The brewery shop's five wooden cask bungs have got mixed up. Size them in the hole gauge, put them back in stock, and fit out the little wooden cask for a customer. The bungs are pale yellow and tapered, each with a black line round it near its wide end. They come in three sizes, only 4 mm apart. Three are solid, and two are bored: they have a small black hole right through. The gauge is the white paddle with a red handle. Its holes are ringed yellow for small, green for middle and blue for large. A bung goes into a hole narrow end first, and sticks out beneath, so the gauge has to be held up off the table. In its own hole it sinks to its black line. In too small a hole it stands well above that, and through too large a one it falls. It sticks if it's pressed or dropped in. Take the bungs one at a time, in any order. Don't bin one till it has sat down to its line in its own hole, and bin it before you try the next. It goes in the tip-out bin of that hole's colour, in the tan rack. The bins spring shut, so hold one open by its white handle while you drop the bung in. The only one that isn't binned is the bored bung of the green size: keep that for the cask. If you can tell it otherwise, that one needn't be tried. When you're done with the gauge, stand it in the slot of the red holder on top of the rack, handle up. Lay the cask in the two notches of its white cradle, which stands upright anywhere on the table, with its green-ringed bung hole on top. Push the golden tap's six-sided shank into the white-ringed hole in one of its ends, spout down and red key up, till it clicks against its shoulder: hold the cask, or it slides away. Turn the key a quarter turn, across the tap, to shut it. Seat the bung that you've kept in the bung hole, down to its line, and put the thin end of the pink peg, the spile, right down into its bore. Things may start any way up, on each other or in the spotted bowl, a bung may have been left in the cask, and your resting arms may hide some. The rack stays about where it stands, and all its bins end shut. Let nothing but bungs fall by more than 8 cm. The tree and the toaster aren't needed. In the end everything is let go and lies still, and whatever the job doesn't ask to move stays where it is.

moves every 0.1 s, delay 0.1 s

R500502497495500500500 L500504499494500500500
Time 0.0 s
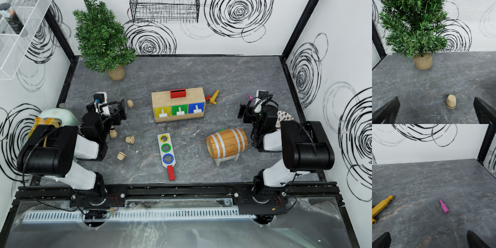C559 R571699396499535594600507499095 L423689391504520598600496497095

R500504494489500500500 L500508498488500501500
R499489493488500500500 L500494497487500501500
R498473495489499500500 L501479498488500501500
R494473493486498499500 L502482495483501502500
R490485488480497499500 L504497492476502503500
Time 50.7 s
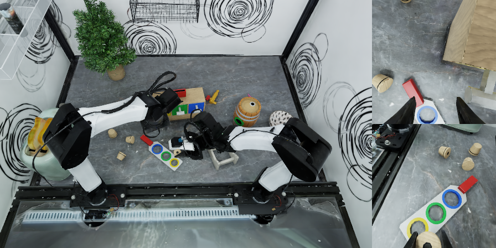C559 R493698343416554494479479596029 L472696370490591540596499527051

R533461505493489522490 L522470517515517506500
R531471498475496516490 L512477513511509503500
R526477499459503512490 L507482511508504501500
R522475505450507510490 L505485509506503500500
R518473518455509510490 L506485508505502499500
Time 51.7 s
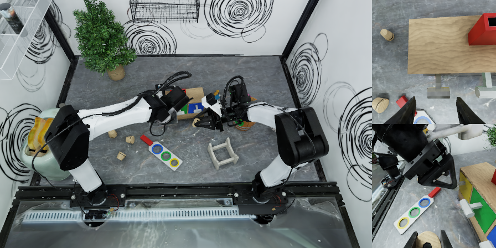C559 R505682372405529495495501600029 L476690374490586551599502515051

R483474562546496502490 L500497500
R487479550537498501490 L500498500
R492486529523498501490 L501498500
R495491515514498500490 L501498500
R497495505507499500490 L500498500
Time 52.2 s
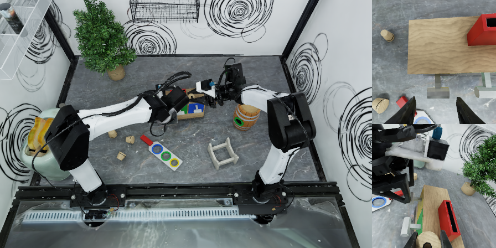C559 R502677387404528503493467594029 L476690374490585551599502515051

R498495503504499500490
R498495502503499500490
R498496502503499500490
R498496502
R499497501
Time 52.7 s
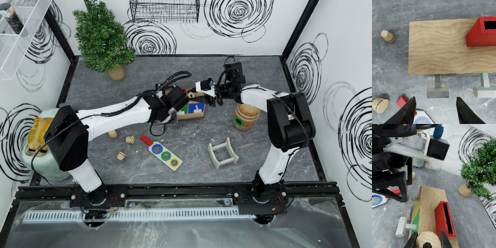C559 R501676388404528504493463593029 L476690374491585551599501515051

hold
hold
hold
hold
hold
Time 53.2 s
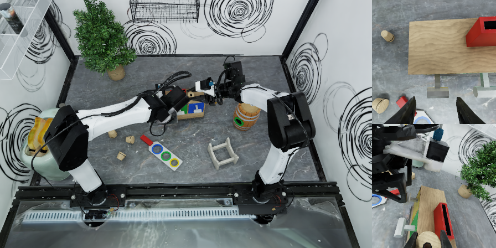C559 R501676388404528503492463593029 L476690374491585551599501515051

L503508504500500498500
L506514508501500496500
L504520509500500497500
L500526506
L496527504497500501500
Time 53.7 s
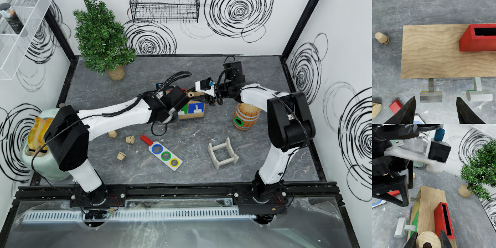C559 R501676388404528503492463593029 L478691377495583555599496516051

L495527502496501503500
L496524500495501503500
L496521499495501503500
L496519499495501503500
L496519498495501503500
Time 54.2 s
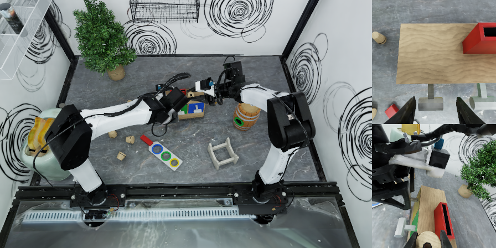C559 R501676388404528503492463593029 L478693378495583555599495516051

L496519497495502504500
L495519497495502504500
L496516498496501503475
L498508500498500502475
L501499503504499500488
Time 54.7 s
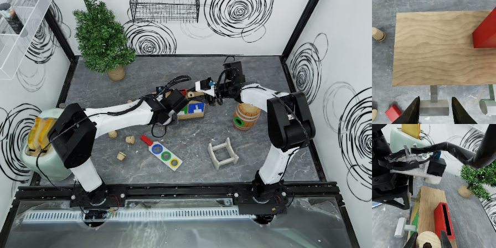C559 R501676388404528503492463593029 L476697377492585552599499516033

L503496505509499499494
L503496505516498500494
L504494506522497500494
L504494505527496500504
L505493505531496500500
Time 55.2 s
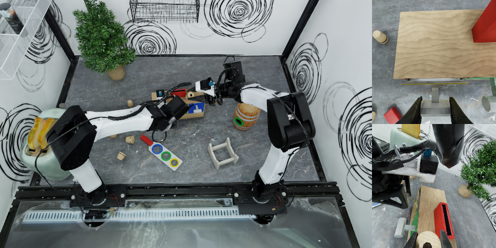C559 R501676388404528503492463593029 L477698376491577563599499516033

R500500502 L505493504533495499500
R500500503500501500490 L506492503534495499500
R489498499500503499490 L507492503534496498500
R479495494500504498490 L507491502534496498500
R462490482501504499490 L508492502532496497500
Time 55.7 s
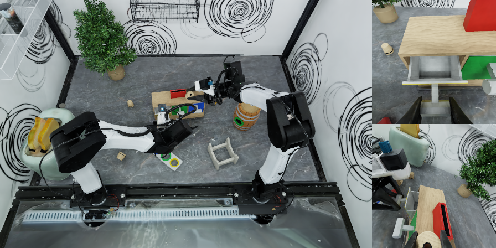C559 R499676388404529504493463593029 L477701373488550586599498515033

R453485472502504500490 L510492500530497497500
R450492473502503501490 L508495499526498498500
R450500481503502502490 L506499498522499500500
R461513491500503501490 L504501498515500501500
R470526495497503500490 L502504497510500502500
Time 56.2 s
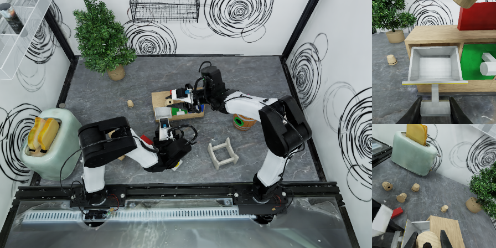C559 R476676376405530501488461591029 L477705371485521597599498516033

R485523500496503499490 L502502498505500502500
R495512502498503500490 L502501498
R501502502500503501490
L501500498
hold
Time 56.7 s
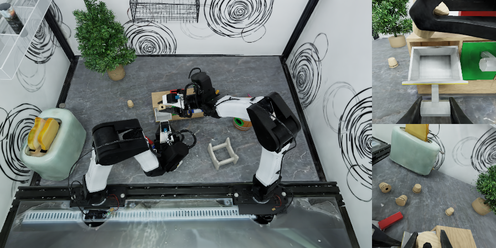C559 R473681377405530502489462592029 L477705371485518597599498516033

R502501499
R502501499
hold
R501497500
R500497500
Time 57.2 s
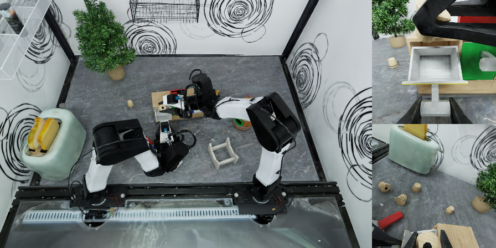C559 R474682376405531503491464593029 L477705371485518597599499516033

R500497499
R500497499
R500497499
R500497499
R500497499
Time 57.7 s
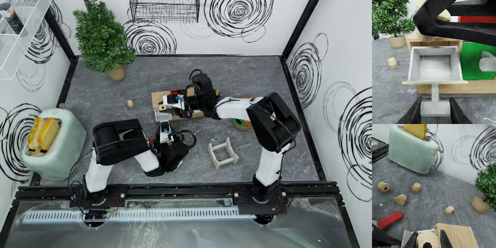C559 R474681377405530503491463593029 L477705371485518597599499516033

R500503500
R499508500501500501490
R499514500
R499518500
R499519501499500499490
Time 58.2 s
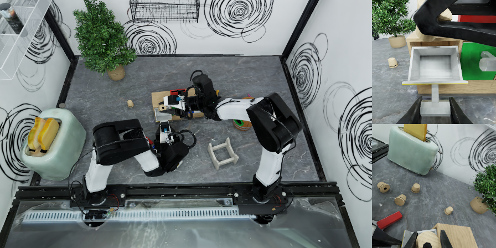C559 R474682376404528504492461592029 L477705371485518597599499516033

R499521501497500498490
R499519501497500498490
R499517500497500498490
R499517500497500497514
R499518499496500497512
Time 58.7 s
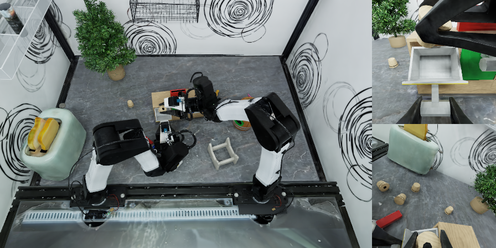C559 R474683376404528504492461592031 L477705371485518597599499516033

R500510499495500496509
R500503498494500496500
R499491499496500497500
R497476502500500500500
R496474504
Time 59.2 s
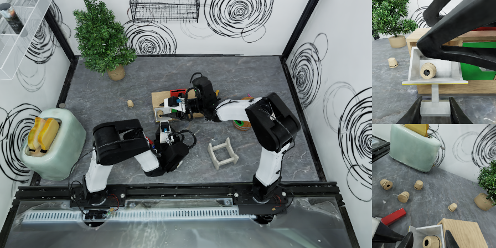C559 R475683375405531503491465593041 L477705371484518597599499516033

R496481503
R498494502
R498500501
R498500501
R498499502
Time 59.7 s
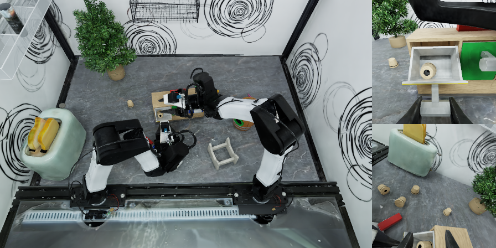C559 R474678376405530504492462592041 L477705371484518597599499516033

R498499502
R498499501
R499501500
R499503500
R499502500
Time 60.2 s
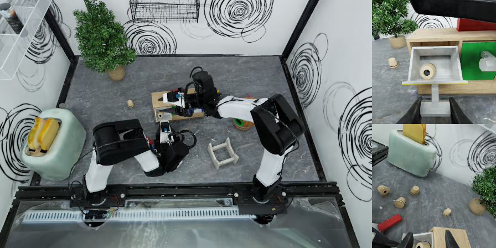C559 R474678376405530503492463592041 L477705371484518597599499516033

R499502501
R500502501
R500503501
R500503500
R500503501
R514507514496514491500 L500500500500500500517
R529510527493529483500 L500500500500501500517
R554499537495545479500 L501500501500500497511
R574482540501554478500 L500499504500500493500
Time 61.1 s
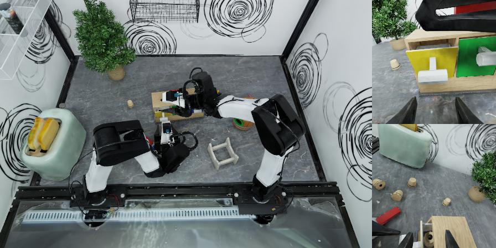C559 R481679383414544525510467594041 L477706370484518597599506515049

R588487530504554480500 L499500504500499493500
R596506520502553480500 L499501503500499494500
R584527507498542482500 L498501497499499496500
R569532501497533485500 L496500492499498498500
R545520501499521491500 L496493485499498498500
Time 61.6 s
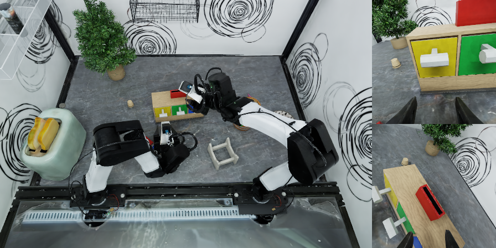C559 R508679387448557563548458577041 L476707369482519597598508517049

R528509501501512495500 L499483479500499496500
R516500502502507498500 L502479477501499494500
R511498501502504500500 L502481479501498494500
R509498499501503500500 L499487481500497496500
R508498499 L496489481500497497500
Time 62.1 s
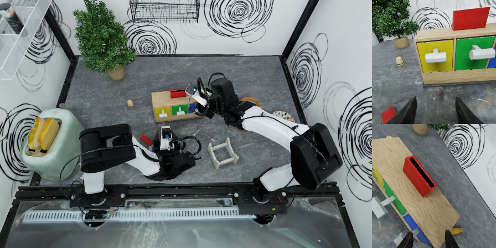C559 R511681388454559566551457574041 L478702361484520597599505515049

R506498499 L495485481501497497493
R503500499 L495481481502497497493
R502501499 L499480484501497494500
L502482486500497491500
L487498500490493497500
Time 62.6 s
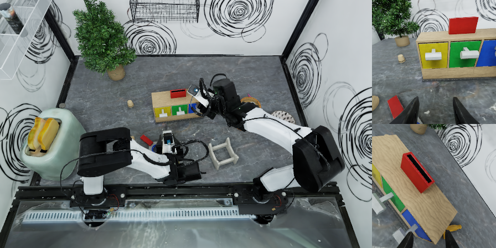C559 R513681387455558568552456573041 L481697354484521597599499516043

L473515512479490504500
L461531531468490504500
L457538544462492499500
L460532551465501493500
L472525553470511487500
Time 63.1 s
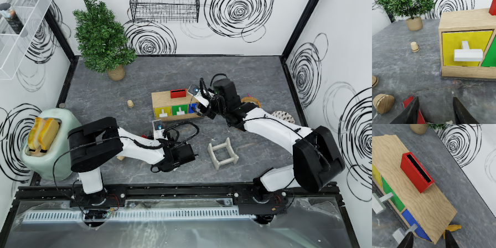C559 R513681388455558568553456573041 L463706367468549581594509532043

L480505556483521486500
L484486560495528485500
L479464560511529488500
L472448560522527491500
L477461556523521495500
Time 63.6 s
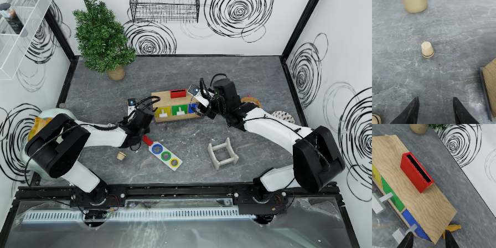C559 R513681388455558568553456573041 L440707386483562577598502520043

L485477555521517498500
L499502544513513500500
L504518534506510500500
L508505525507508497500
L509486522509506495500
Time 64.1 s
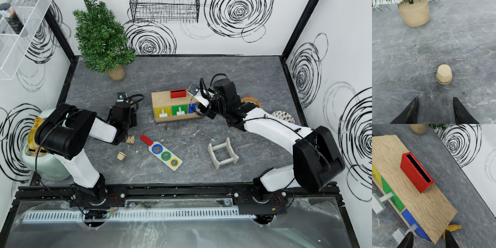C559 R513681388455558568553456573041 L432717396488560579599507510043

L510473521512504494500
L510474519511503494500
L508477516510503494500
L508479515509503494500
L506482512507502495500
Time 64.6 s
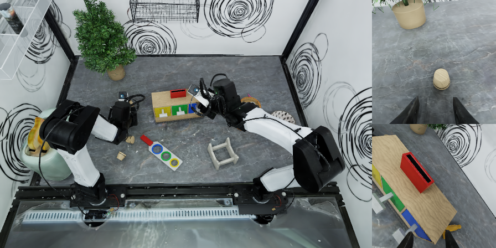C559 R513681388455558568553456573041 L434713400492555583600503507043

L504487508505501497500
L502492504503501498500
L501495501
L500497500
hold
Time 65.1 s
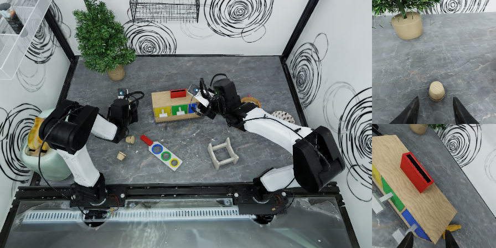C559 R513681388455558568553456573041 L435710402495552586600501506043

hold
L499502499
L499502499
L499502499
L499502499
L499502499
L499502499
hold
L499502499
R494501493493511508506 L500505507502500499500
R490502486485523516506 L502509515504500498500
R476498470479532526500 L502514518503500498500
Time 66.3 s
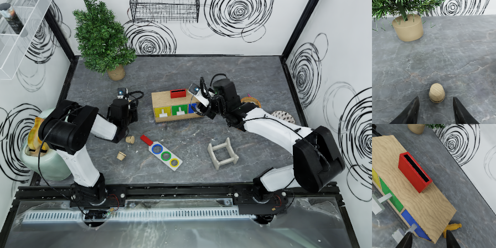C559 R512681386457559569560462570046 L434711403494550586600500507043

R467494459476536532500 L502516518
R464484453478539536500 L502509515
R467477452479540538500 L502506513502500499500
R473474449481540539500 L502504508
R478473448482540539500 L502503505
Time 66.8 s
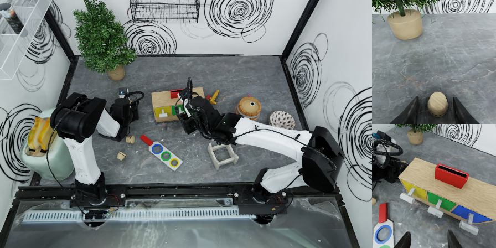C559 R492676362456560567588515545046 L434715408494549587600499507043

R484471445483538541500 L502504503
R487468445484536543500 L501505502
R488467443484528541500 L501505502
R486466442485521538500 L501505501
R482479464488516533500 L501502501500501500472
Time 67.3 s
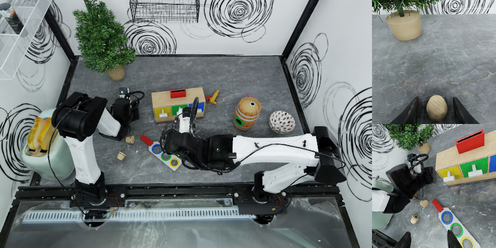C559 R482666337447552567579560516046 L434716408494550587600499507043

R478492486490514528500 L501500501500501500472
R485514512495513515500 L501500501500500500486
R490532523499509503500 L500500501500500500490
R497530520501506497500 L500502499499500501490
R498518511502503497500 L500504497498500501490
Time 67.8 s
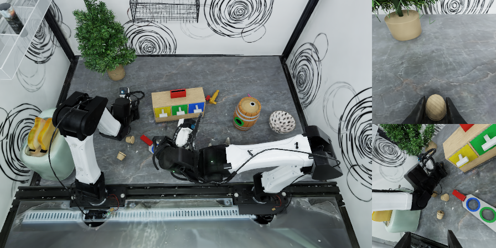C559 R478669337446547570566575501046 L434716409495549587600499507025

R496505501 L499501495496500501490
R497504499 L498498493494500502490
R499506499502499496500 L499486485493500501490
R500507499502499496500 L500474477492500500490
R500507499502500496500 L511470462490502491490
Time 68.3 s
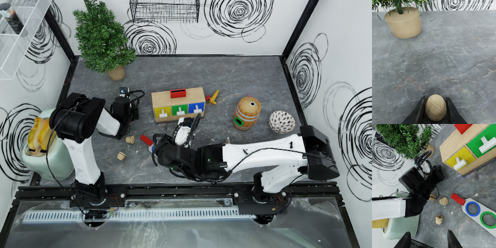C559 R477669338446545571565576501046 L434711407494552585600499507025

R500506499501500496500 L520478446485504484490
R501505500 L536505434471506469490
R502502501 L549526429460508456490
R503500501 L551536424449505450490
R502500501 L551532420443502448490
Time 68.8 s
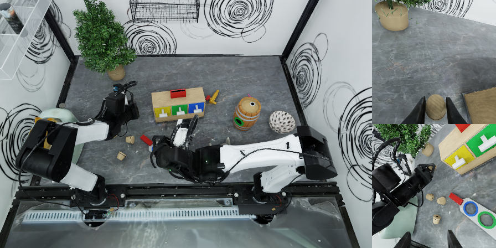C559 R476670337447546571567574502046 L445704390522566571593463505025

L548512419441497449490
L546495419441493450490
L540480419438490453490
R500498500 L535472418435489456490
R500498500 L531460421433489459490
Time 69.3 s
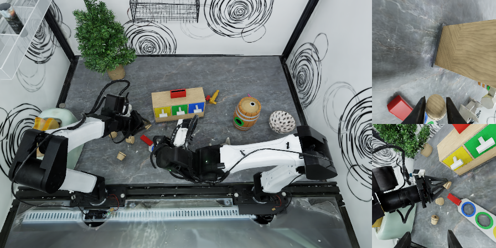C559 R477671337448547571568573502046 L463702364567571522553433552025

R499497500 L527451423432489461490
R499497500 L522444431435490464490
R499497500 L517440439438491467490
R499497500 L512446453449494474490
R499497500 L508454464459496480490
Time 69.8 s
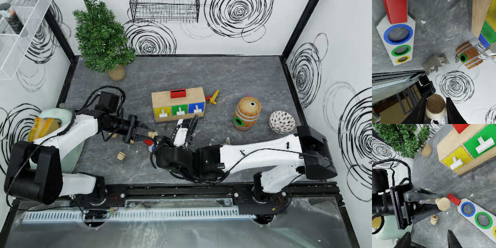C559 R477671337448547571568573502046 L469684348590544495522465591025

R499497500 L505469474472498487490
R499497500 L502480480481499492490
R499498500 L501487484487500495490
L500491486490500497490
L500492488491500497490
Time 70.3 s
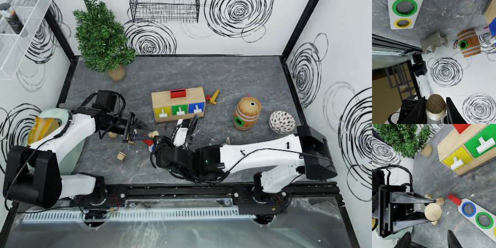C559 R477671337447547571568573502046 L470680345593536492518475595025

L500492488492500497490
L500494490494501498490
L499497492495501499490
L499500495497500500490
hold
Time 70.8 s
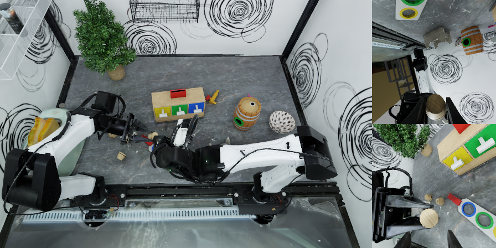C559 R477671337447547571568573502046 L470678342594534489518482597025

hold
hold
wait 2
R492500503500499502500
R485501505500498503500
R483506509500498503500
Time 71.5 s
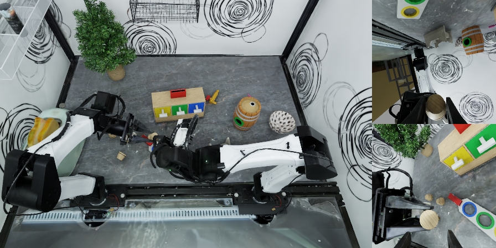C559 R475670338446545571566575502046 L470677342594534489518481597025

R483512512
R485515512499498499500
R487516510499497498500
R490514507499497497500
R491511505499497498500
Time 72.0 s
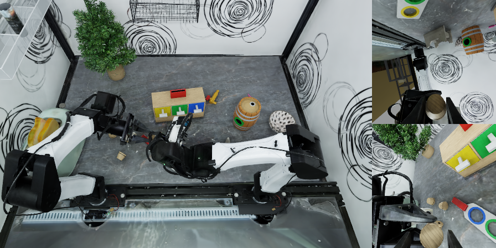C559 R472674343447545572566575501046 L470677342594534489518481597025

R493508502499497498500
R494507500499497498500
R495506499499497498500
R495506499500497498500
R495506499500497498500
R495506499499497498500
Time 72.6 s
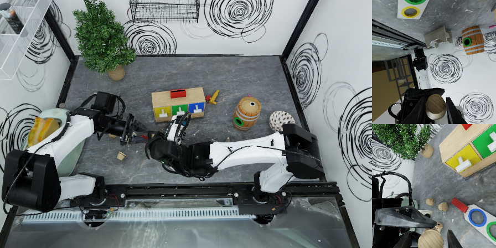C559 R471674343447546572566575501046 L470678342594534489518482597025

R497506499499498498473
R498503500499498499473
R499501500500499500486
R498499499500499501491
R498500499500499501491
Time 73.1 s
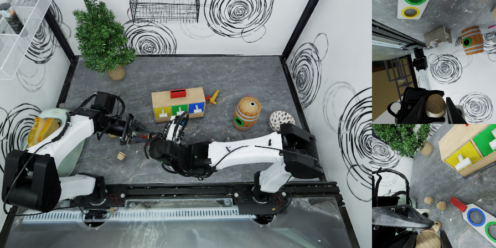C559 R471676344447547571568574502029 L470678342594534490517482597025

R498499499500499501491
R498499499
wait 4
L500501496499502500517
L499501492499503500517
L490496491500504500513
R505504501 L480491490500504500500
R507506501500502497490 L475487502500501499500
